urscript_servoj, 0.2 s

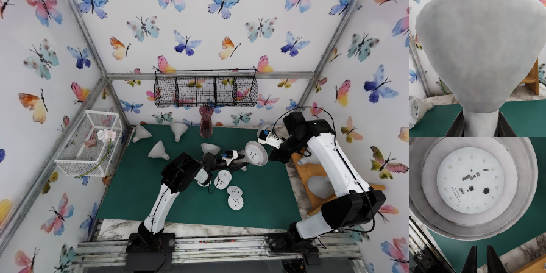R joints 9 88 95 -85 -15 -45, 285 -216 257, 17 31 -94, 82 -57 -4, 14. L joints -40 132 63 86 45 -1, 324 -124 181, 5 -98 21, -98 -9 -20, 33. Camera -149 81 885, 66 0 -75, 0 -100 1
servoj([0.1595, 1.5333, 1.6555, -1.4774, -0.2676, -0.7824]) # right
rq_move(218) # right
servoj([-0.6987, 2.3032, 1.1008, 1.4975, 0.7829, -0.0206]) # left
rq_move(164) # left

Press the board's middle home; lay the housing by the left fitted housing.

servoj([0.1795, 1.5344, 1.6743, -1.4805, -0.2680, -0.7129]) # right
rq_move(200) # right
servoj([-0.6489, 2.2573, 0.9569, 1.3989, 0.7359, -0.0069]) # left
rq_move(255) # left
